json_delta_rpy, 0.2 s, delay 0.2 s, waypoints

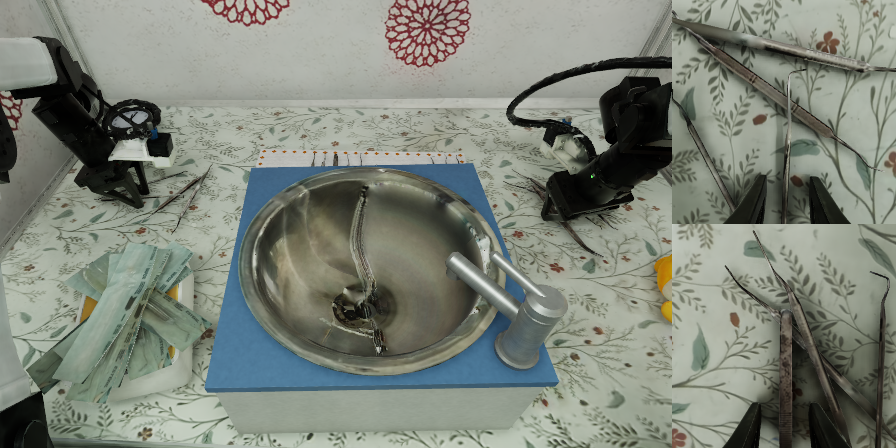R 418 -329 14, 37 9 -92, 26 -97 1, 34. L 453 378 14, 1 -31 -95, -100 -7 1, 29. Camera -71 13 486, 70 3 -72, 3 -100 -2

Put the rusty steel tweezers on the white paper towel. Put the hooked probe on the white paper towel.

{"right": {"position": {"x": -2.5, "y": -0.4, "z": -2.9}, "rotation": {"roll": -0.4, "pitch": 0.9, "yaw": -0.5}, "grip": 0.00}, "left": {"position": {"x": 1.0, "y": -2.2, "z": -1.7}, "rotation": {"roll": 0.3, "pitch": -0.5, "yaw": -0.9}, "grip": 0.00}}
